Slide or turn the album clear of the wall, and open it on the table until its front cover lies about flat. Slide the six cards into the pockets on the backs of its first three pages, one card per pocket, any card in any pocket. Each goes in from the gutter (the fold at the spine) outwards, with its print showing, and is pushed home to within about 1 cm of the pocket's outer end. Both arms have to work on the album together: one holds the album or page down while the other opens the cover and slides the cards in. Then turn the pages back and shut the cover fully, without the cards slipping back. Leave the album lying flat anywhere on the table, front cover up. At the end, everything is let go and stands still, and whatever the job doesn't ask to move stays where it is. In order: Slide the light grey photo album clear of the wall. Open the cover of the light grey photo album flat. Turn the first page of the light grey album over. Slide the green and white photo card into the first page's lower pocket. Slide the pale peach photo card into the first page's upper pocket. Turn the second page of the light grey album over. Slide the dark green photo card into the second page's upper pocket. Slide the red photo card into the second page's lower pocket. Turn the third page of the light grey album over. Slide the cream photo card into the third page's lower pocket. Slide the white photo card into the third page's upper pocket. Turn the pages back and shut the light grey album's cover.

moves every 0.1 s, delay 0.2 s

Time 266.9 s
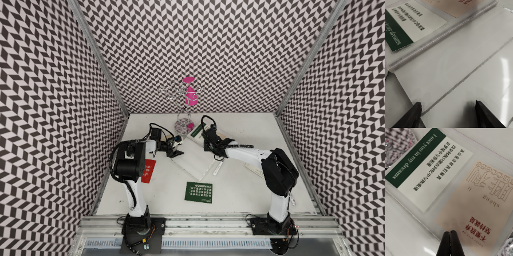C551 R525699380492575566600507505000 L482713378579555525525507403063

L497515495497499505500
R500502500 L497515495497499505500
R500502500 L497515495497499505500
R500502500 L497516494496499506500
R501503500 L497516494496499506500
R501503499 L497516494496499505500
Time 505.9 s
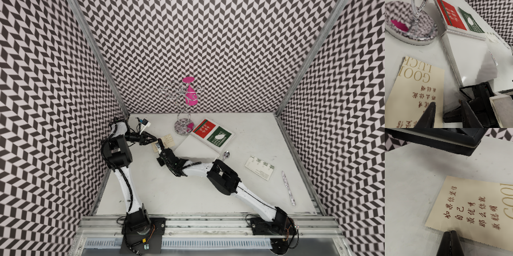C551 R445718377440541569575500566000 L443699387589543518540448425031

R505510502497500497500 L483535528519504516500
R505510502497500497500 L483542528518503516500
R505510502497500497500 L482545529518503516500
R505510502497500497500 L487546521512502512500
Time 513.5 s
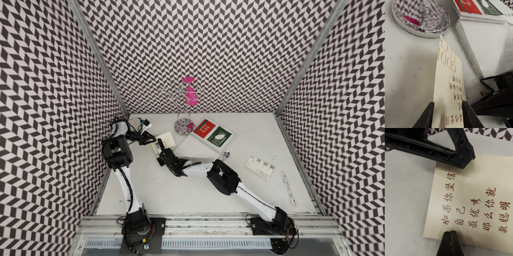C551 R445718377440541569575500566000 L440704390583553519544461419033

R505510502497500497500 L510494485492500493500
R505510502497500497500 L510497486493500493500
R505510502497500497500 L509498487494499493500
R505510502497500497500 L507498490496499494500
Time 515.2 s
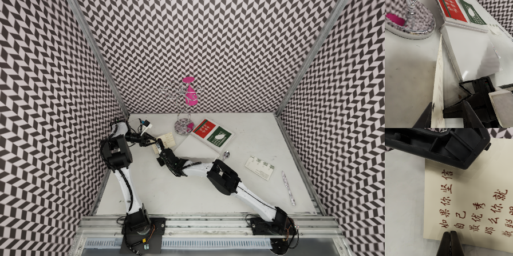C551 R445718377440541569575500566000 L444700384587548515541449424033

R505510502497499497500 L496504506500501501480
R505510502497500497500 L495506508500501501476
R505510502497500497500 L495512509500501500485
R506504500497500497500 L496518505
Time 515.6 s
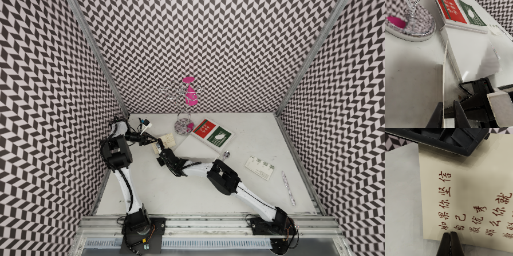C551 R445718377440541569575500566000 L443698385586548515541451423009

R508498499497500497500 L498521502496500499500
R512489494497500497500 L499515500496500499500
R515483491497500496500 L499511500496501500500
R513481492498500497500 L499510500497501500499
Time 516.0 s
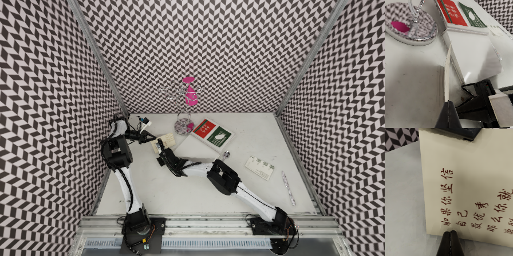C551 R445718377440541568575500566000 L443697387586548516541452422001

R511471491 L498495500497500500499
R512461489 L498482500497500500499
R508462492 L498484500
R502462497501500503500 L499491500
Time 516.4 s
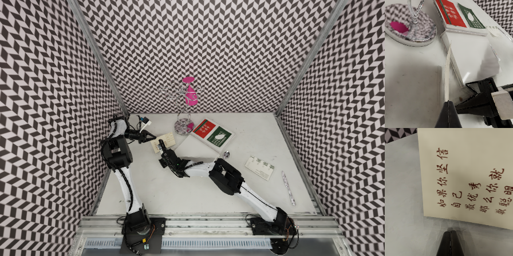C551 R450718373441546567575499566000 L443695387587548516541451423001

R496462503503500506500 L500501498496501500499
R496461504503500506500 L500504498
R496461504503500506500 L498505500
R496461504503500506500 L498508500
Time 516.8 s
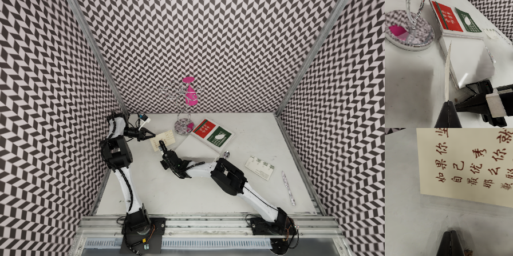C551 R452719371443549566574497567000 L443690387587547515541450423001

R495462505503500507500 L498508501
R494464506504501507500 L499510501
R492464507505501509500 L499510500
R491465507505501509500 L499510499
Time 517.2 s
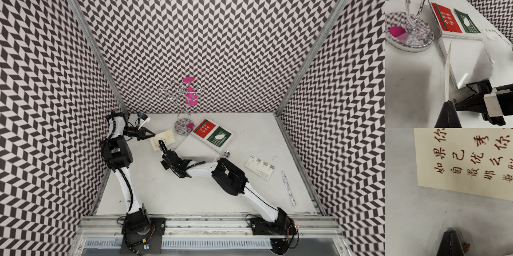C551 R454719370445553564574496567000 L443689387587547515540450423001

R491465507505500510500 L499506499
R491467507505500510500 L499503500
R492471507505500509500
R493480506504501507500
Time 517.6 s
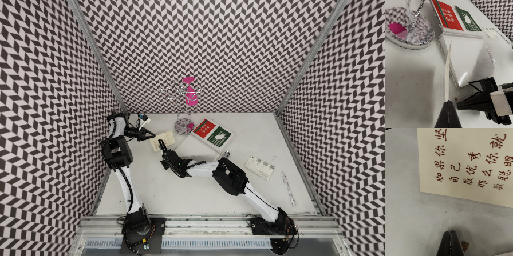C551 R453716370444552564574497567000 L443691387587548514540449424001

R496490505502501504500
R498497503
R499498503
R499500502
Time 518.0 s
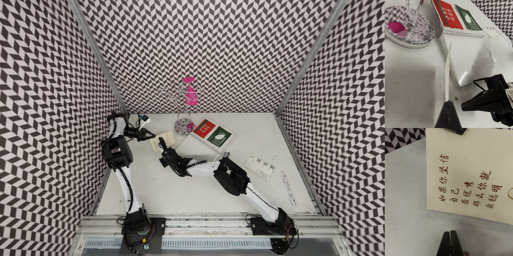C551 R451710371441546566574499567000 L443692387587548513540449424001

R500502501
R501504501
R501506500
R501506500
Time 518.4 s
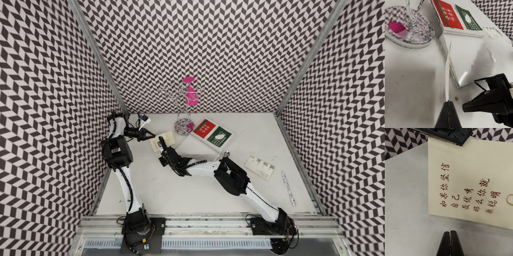C551 R451708371440545566574500567000 L443692387587548514540449424001

R501506500
R501506500
R501506500
R512495498499505497514 L502497500496497497499
R522484496497510496508 L504495500491495495500
R529478495496512495505 L506493499489493494499
R537473491496512495510 L510491499486492492499
R542473489497512496513 L514490499485491490499
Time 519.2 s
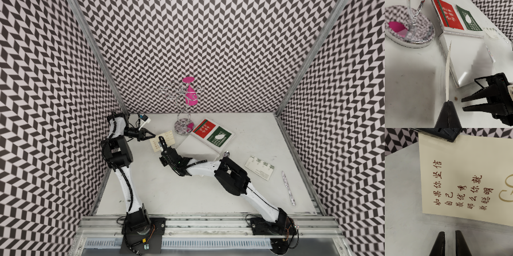C551 R454708372444547568577499563009 L443692387587548514541447426001

R547482486497511496508 L518489499485491489499
R550491486497511495513 L523488499485491489499
R551497486496510495513 L525484501486491490499
R551497487497510496507 L525480502488490491499
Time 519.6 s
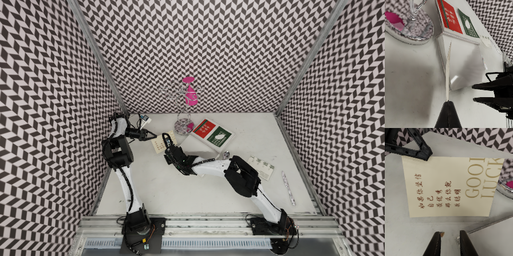C551 R465700369454550573584499554023 L446692386589544512542434438001

R551496489497510496512 L526475502490490491500
R551496489498509497512 L526474503491490491500
R551497490498509497507 L526475504492490491500
R554502491498510497513 L527479505491490491500
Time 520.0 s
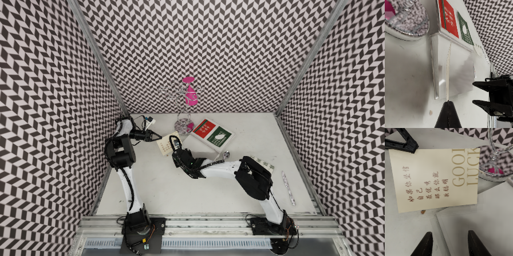C551 R479699365462554575588497547041 L453693385591540511540421454001

R553504492498510497513 L528481504491490491500
R553506492498510497507 L528480505491490491500
R551508491498511497509 L528480506492490491500
R550510491498511497508 L527480508492490490500
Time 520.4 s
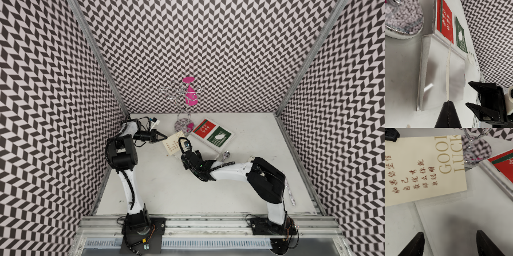C551 R494700361469557576592496540056 L462692384592536513539413469001

R550513491498512497505 L526481508492490490500
R546522492497513496500 L524482509493490490500
R539526494497514496500 L522482509494491490500
R533528494497513496500 L519480509496492491500
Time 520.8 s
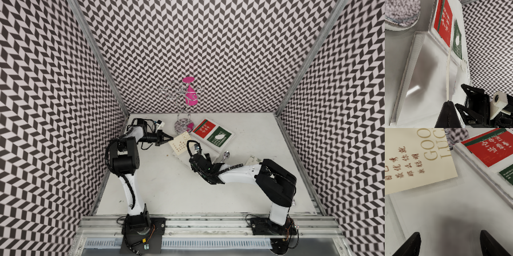C551 R507704359478559577595495531065 L471693384593533516535407487001

R529528494497511495500 L515478509499494492500
R524530495497508494500 L514479508498493492500
R519530496498506494500 L514481506497493491500
R516528496498504494500 L514482505497494492500
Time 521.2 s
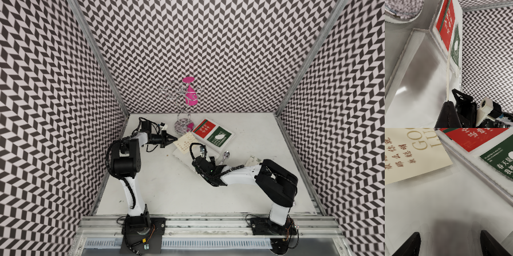C551 R514708358486560578598496521065 L476695384593529520530405501001

R514523497499503495500 L512480506499495493500
R512519497499502496500 L508480507501495494500
R511519497499502496500 L505483505501495494500
R512521497499501496500 L504486504500495495500
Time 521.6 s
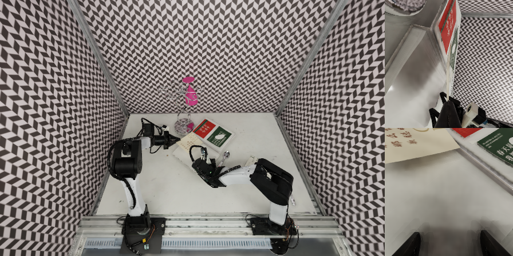C551 R515713357489562578598494518065 L480696385594526522523404513001

R512522497499501495500 L504487504499495495500
R512521497499501495500 L505487504500495495500
R511517497499501495500 L504488503502496497500
R511515497499501495500 L502488503504497498500
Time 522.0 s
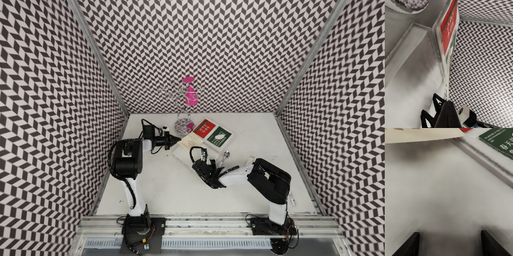C551 R515715357489561578598495518065 L481697385594522525517404521001

R512515496498501495500 L501487504505498499500
R513515495498501494500 L501488503505498500500
R513516495498501494500 L500489502505498500500
R513516495498501494500 L500489501506499500500
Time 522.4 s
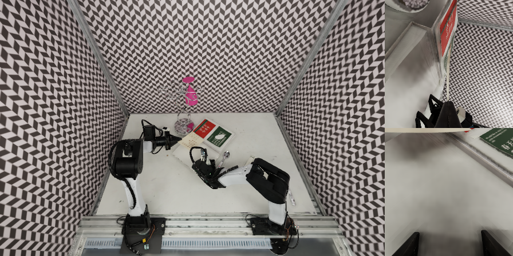C551 R515715358489560579598495518065 L482696386594521526515404523001

R512515495497501494500 L501489501506499500500
R511515495497500494500 L501488502506499500500
R511515494496500494500 L501489502505500500500
R510515494496500494500 L500492501503500500500
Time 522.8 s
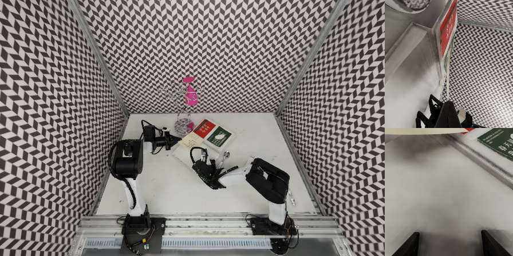C551 R515715358489559580598495517065 L482696386594521527515404523001

R509514495496500495500 L500497500
R508513494496500495500
R508513494495500496500
R507513494495500496500
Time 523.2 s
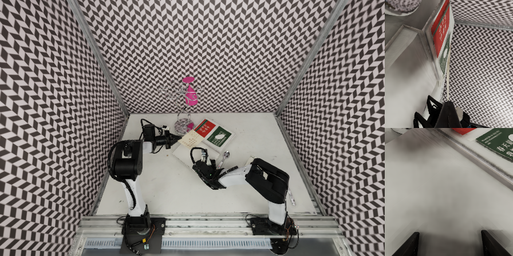C551 R516715358490558581599494516065 L482693386594520528514403519001

R507513494495500496500
R507513494495500496500
R507513494495500496500
R507513494495500496500
R507513494495500496500
R507513494495500496500
R507513494495500496500
R507515494495500496500 L499506505
R507516494495500496500 L500512509
R507516494495500496500 L500511509
R507516494495499496500 L500516509501500500500
R507516494495499496500 L500520507
R507516494495499496500 L500519506
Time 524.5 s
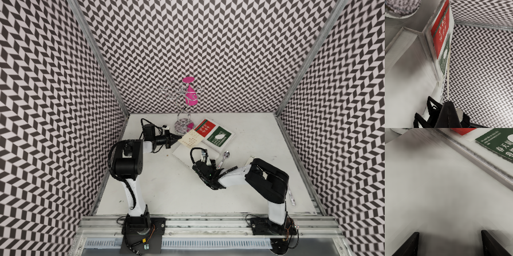C551 R516715358491558581599494516065 L482694387594519528514403519001

R507516494494499496500 L500519505501500499500
R507516494494499496500 L500517504
R507516494494499496500 L500518504
R507516494494499497500 L500520502500500498500
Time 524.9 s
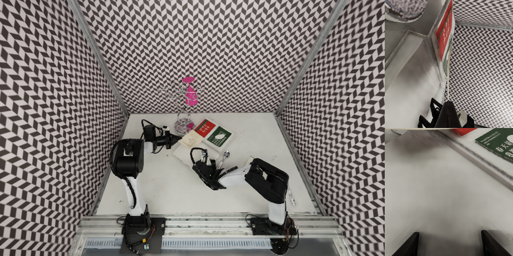C551 R516715358491557581599494516065 L482696388594519529514403517001

R507516494494499497500 L501522501
R507516494494499496500 L501521500
R507516494494499496500 L501518499
R507516494494499496500 L501514499
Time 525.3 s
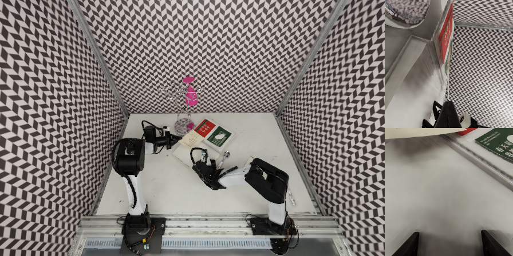C551 R516715358491557581599494516065 L482699389594517530513402515001

R507516494494499496500 L501513499
R507516494494499496500 L501514498
R507516494494499496500 L501513498
R507516494494499496500 L501508498
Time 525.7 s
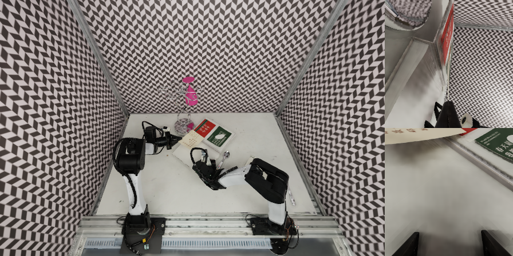C551 R516715358491557581599494516065 L482700389594517530513402515001

R507516494494499496500 L500507498
R507516494494499496500 L500506498
R507516494494499496500 L500506498
R507516494494499496500 L500505498
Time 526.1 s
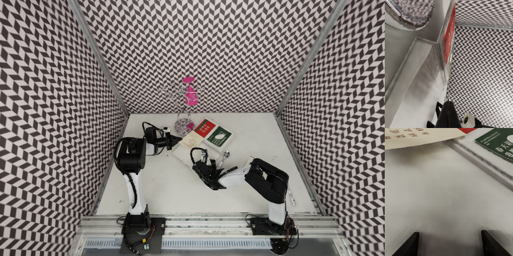C551 R516715358491557581599494516065 L482701389594516529512402514000

R507516494494499496500 L500505498
R507516494494499496500 L500505499
R507516494494499496500 L500504499
R507516494494499496500 L500504499
R507516494494499496500 L500504499
R507516494494499496500 L500503499
R507516494494499496500 L500503499
R507516494494499496500 L500503499
R507516494494499496500 L500503499
R507516494494499496500 L500503499
R507516494494499496500 L500503499
R507516494494499496500 L500503499
R507516494494499496500 L500503499
R507516494494499496500 L500502500
R507516494494499496500 L500502500
R507516494494499496500
R507516494494499496500 L501502501
R507516494494499496500 L501504502
R507516494494499496500 L504504504500501499500
R507516494494499496500 L506504506
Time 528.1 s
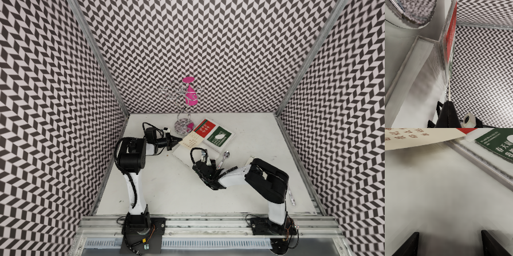C551 R516715358491557581599494516065 L482702389594516529512402515000

R507516494494499496500 L506503506
R507516494494499496500 L507503508500499499500
R507516494494499496500 L507502510
R507516494494499496500 L506503510500498499500
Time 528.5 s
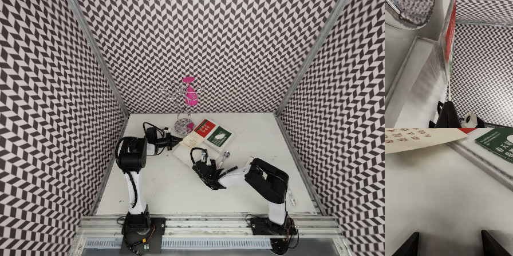C551 R516715358491557581599494516065 L483703389595515527512401513000

R507516494494499496500 L504502510
R507516494494499496500 L502501508
R507516494494499496500 L501501508498497500500
R507516494494499496500 L501501508498497500500
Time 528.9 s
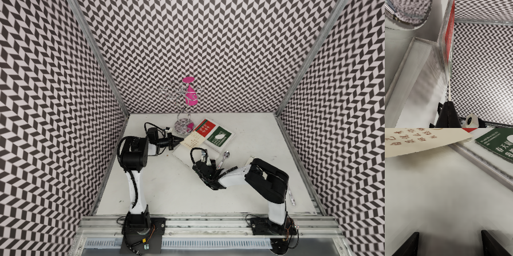C551 R516715358491557581599494516065 L485703390595513527511401511000

R507516494494499496500 L500501508498497500500
R507516494494499496500 L500501507498497500500
R507516494494499496500 L499501506498497500500
R507516494494499496500 L498501505498498501500
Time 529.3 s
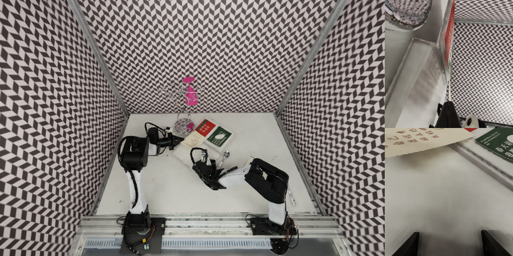C551 R516715358491557581599494516065 L486703390596513526510401511000

R507516494494499496500 L497501505
R507516494494499496500 L497501504
R507516494494499496500 L497501503
R507516494494499496500 L497501502
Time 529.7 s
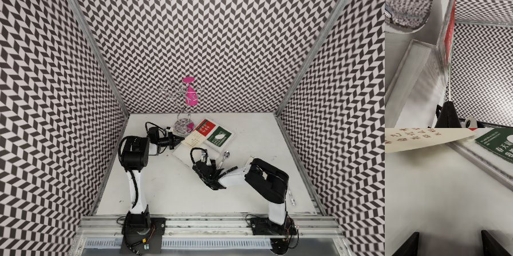C551 R516715358491557581599494516065 L486703391595513527510401513000

R506516494494499497500 L497501501
R507516494494499496500 L498501501
R507516494494499496500
R507516494494499496500
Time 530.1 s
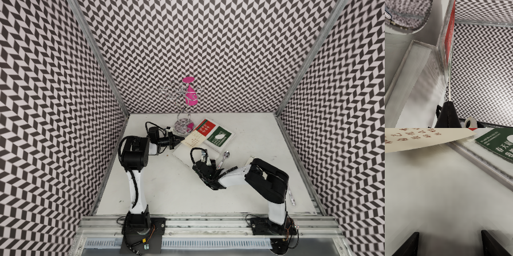C551 R516715358491557581599494516065 L486703391595513527510401512000

R507516494494499496500
R507516494494499496500 L498500501500498500505
R507516494494499496500 L497499502
R507516494494499496500 L497499503
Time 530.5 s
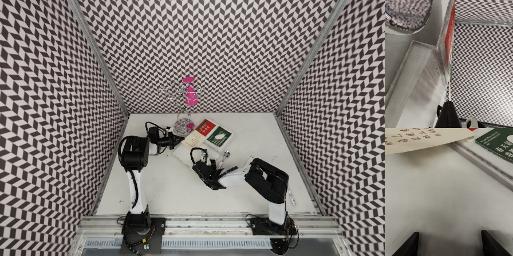C551 R516715358491557581599494516065 L486703391595514527511401512001

R507516494494499496500 L496499504
R507516494494499496500 L498498506500498499500
R507516494494499496500 L500498508
R507516494494499496500 L502497510501498498500
R507516494494499496500 L504497510502498498500
R507516494494499496500 L504498508502499498500
R507516494494499496500 L504497507503500498500
R507516494494499496500 L504496508503500498500
